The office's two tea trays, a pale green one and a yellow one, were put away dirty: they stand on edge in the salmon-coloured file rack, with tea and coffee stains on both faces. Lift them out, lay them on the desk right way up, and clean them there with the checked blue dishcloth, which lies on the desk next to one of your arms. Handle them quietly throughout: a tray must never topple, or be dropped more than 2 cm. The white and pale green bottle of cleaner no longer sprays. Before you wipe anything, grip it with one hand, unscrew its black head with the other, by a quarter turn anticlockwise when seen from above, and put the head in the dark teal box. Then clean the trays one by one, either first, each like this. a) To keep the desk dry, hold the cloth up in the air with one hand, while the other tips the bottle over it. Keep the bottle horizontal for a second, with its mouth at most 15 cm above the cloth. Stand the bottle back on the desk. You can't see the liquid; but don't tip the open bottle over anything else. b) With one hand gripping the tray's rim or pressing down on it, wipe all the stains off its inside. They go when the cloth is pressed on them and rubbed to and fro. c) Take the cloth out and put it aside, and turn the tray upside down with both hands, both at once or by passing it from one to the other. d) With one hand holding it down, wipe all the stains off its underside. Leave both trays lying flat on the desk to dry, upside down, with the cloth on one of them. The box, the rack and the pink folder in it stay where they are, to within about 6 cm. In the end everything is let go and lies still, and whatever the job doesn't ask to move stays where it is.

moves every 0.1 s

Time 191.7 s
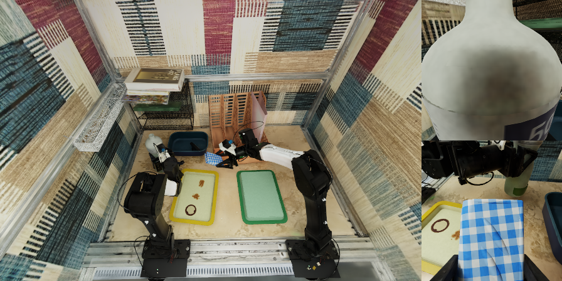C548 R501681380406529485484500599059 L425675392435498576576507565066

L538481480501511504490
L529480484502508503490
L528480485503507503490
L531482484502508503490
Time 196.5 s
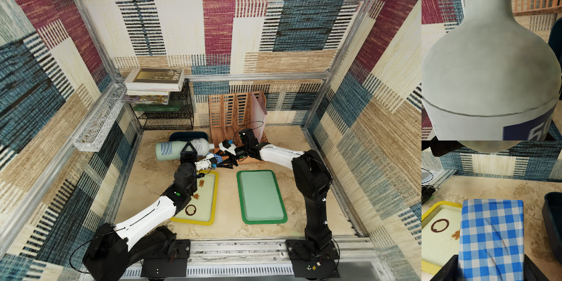C548 R501681380406529485484500599059 L471651377490500599494600499066

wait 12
L500500500502500492490
L500499500505500484490
L501503500506500477490
L503510500505500474490
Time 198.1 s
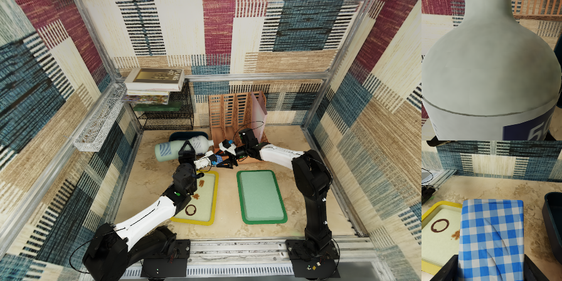C548 R501681380406529485484500599059 L471648377489496599509599505066

L504520501503501474490
L506526501502501474490
L506526501502501474490
L507524500503502473490
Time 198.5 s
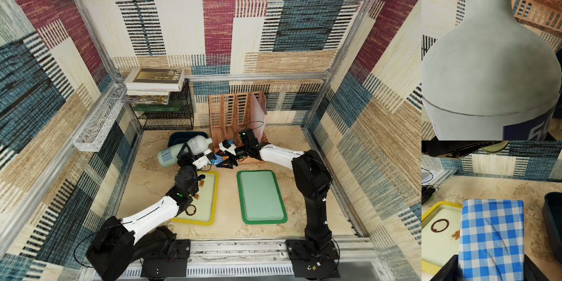C548 R501681380406529485484500599059 L471652377486495599534594509066

L508522499503502472490
L508521499503503472490
L508520499503503473490
L508521499503502473490
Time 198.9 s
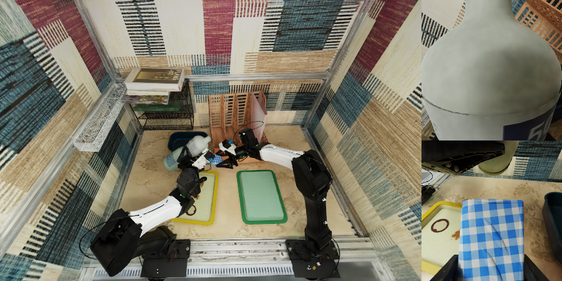C548 R501681380406529485484500599059 L472656378486494599558580514066

L508521499502502473490
L508520499502503473490
L506519498503503473490
L506520498502503474490
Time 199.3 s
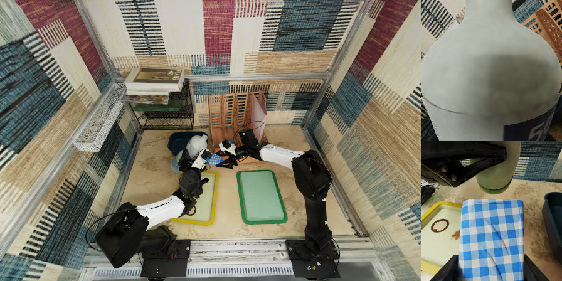C548 R501681380406529485484500599059 L473658378485493599576563517066

L506521497502503474490
L505520497502503474490
L502521497502503475490
L500522498501503475490
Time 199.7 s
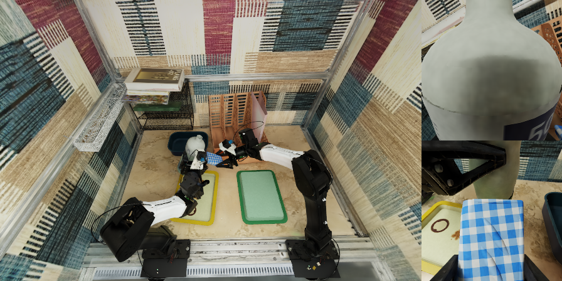C548 R501681380406529485484500599059 L473661378484492598591537518066

L495521499501501478490
L490520500501500480490
L479520503500496485490
L469520506499492489490
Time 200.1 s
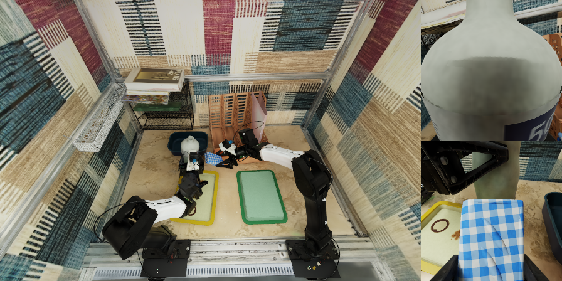C548 R501681380406529485484500599059 L469663379479491597596515523066

L462518509499489493490
L460517510498489496490
L465517509497490499490
R501501500 L467516509498491499490
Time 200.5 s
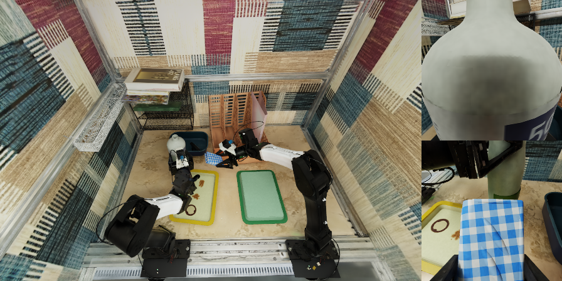C548 R501681380406529485484500599059 L454663381463491592592507538066

R503501499499500499490 L468515511498491499490
R505502498499500498490 L465514513498491499490
R507504495499502495490 L464512514499490499490
R508505493499504493490 L465509516500491498490
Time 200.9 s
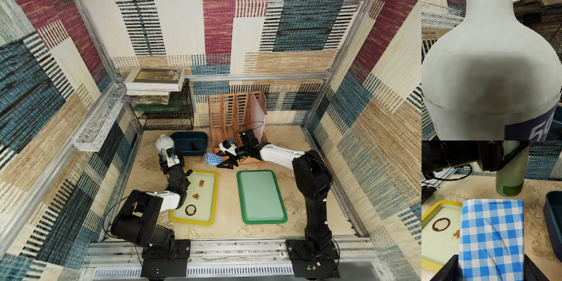C548 R502681379406531485484501599059 L440666384449492585585505552066

R509506492499505491490 L467510517501491498490
R503508491499508489490 L467513517500491498490
R497512488499510487490 L467515518500491498490
R492514484499511485490 L467516517499491499490
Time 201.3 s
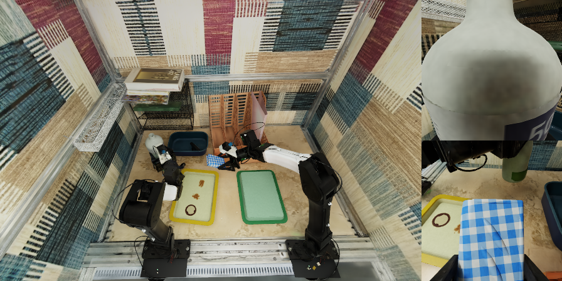C548 R503681377408538491490500599059 L428668388438491578578502563066

R486516478498511484490 L466517517498490499490
R483516475498511484490 L466519517498490499490
R482518473497510484490 L465521518497489498490
R488516482497509487490 L474519513497492499490
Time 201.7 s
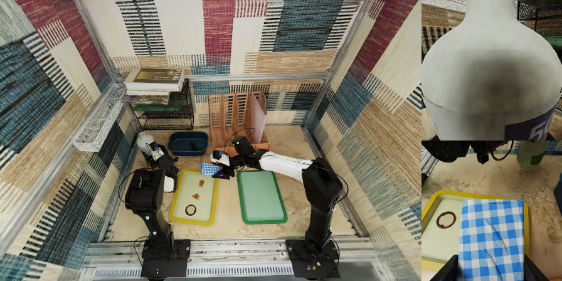C548 R496684365414551496496501600059 L415671394427492568568499573066

R489517481498510487490 L476520512497492499490
R488517478498510485490 L475522511497491498490
R483517471498510484490 L470525514497489498490
R486512477499508488490 L477522510496492499490
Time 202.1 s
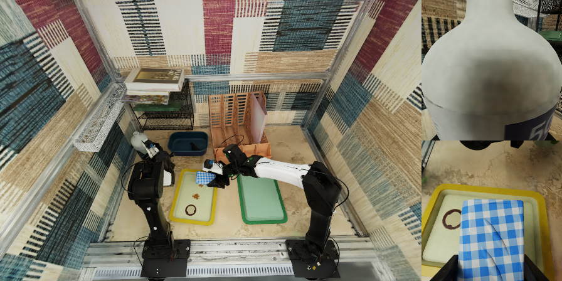C548 R491689356422562499501502600059 L406674398420492560560497580066

R488509483499509489490 L486523506496495499490
R489506490500510490490 L494523503496498499490
R488504490501509490490 L496524504496499500490
R486502489501507492490 L496524504496499500490
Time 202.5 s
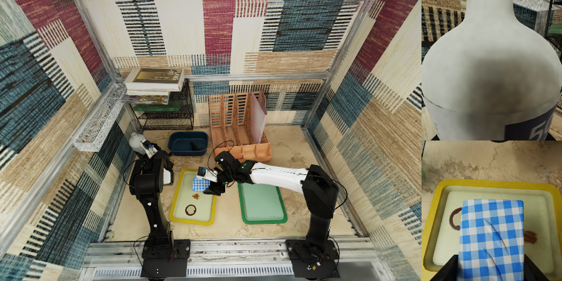C548 R487690349428569503506501600059 L403678399418493557557497582066

R488504491501506493490 L496521503496499500490
R491507496500506493490 L497518502496499500490
R494508500499506494490 L498515502496500500490
R495508502499505495490 L499518502495500500490
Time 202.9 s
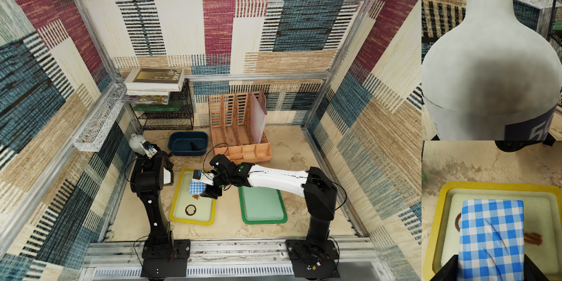C548 R485689346431572506509500600059 L402679399418492556557496582066

R496511503499504496490 L500522502495500500490
R497511503499503497490 L500525502494500500490
R496511503499502497490 L500525501494500500490
R495510502499502497490 L500523501494501500490
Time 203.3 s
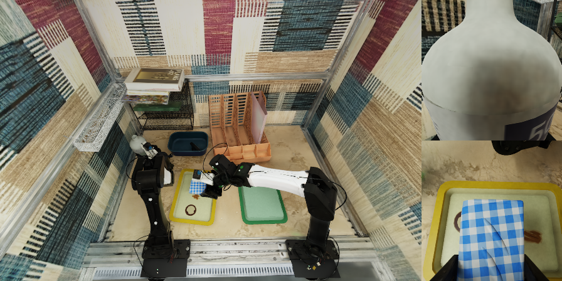C548 R485689346432573507510500599059 L402682399417493556556497583066

R495510502 L500519500495501500490
R496509502 L500517500495501500490
R498506501 L500516500495500500490
R499502501 L501517500494500500490
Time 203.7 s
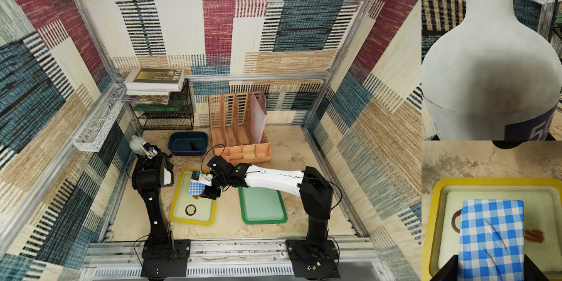C548 R485692347434575508512500599059 L402682399417492556556496583066

R499499501 L501518500494500500526
R499498501 L501515500494500500526
L501510500496500500523
L501506500497501500500
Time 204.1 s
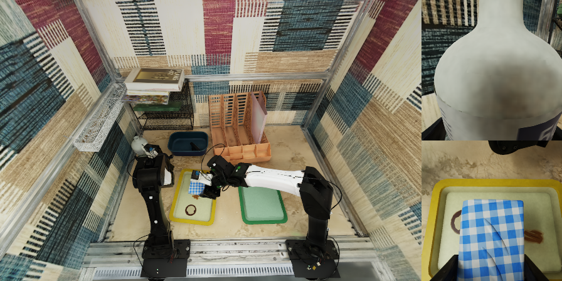C548 R484692347434574508512500599059 L402685400417494556556498583091

L501506500
L501505499
L501505499
L501505499
L500504500
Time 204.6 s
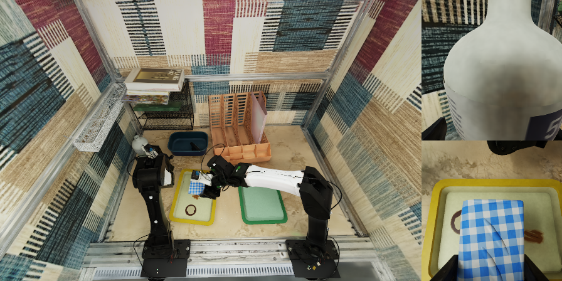C548 R484692347434574508512500599059 L402686399417495556556499583091

L500502500
hold
hold
hold
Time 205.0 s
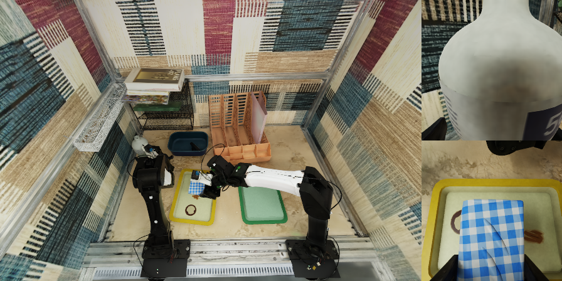C548 R484692347434574508512500599059 L402687399417495556556500583091

hold
hold
L508496490501497500500
L515494480501494500500
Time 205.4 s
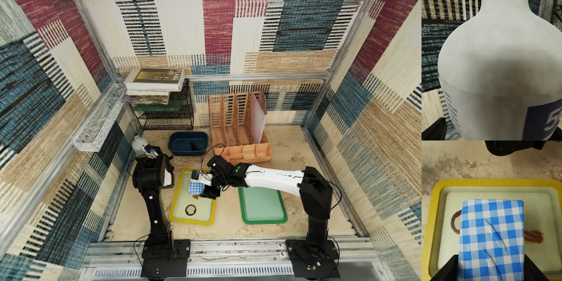C548 R484692347434574508512500599059 L402688398417497556556502583091

L526497474499497499500
L535493473499500497500
L528488479501501497500
L523495482498504495500
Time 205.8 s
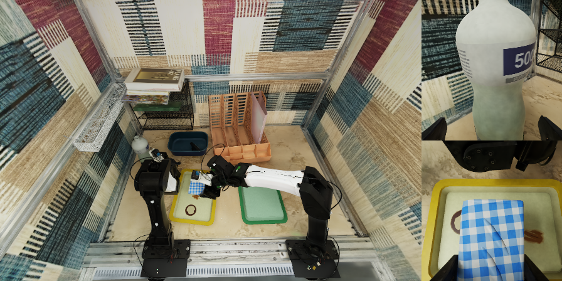C548 R484692347434574508512500599059 L412690391419501559559506581091

L521507483493508492500
L519518479488512490500
L519520480486514488500
L517523481485516487460
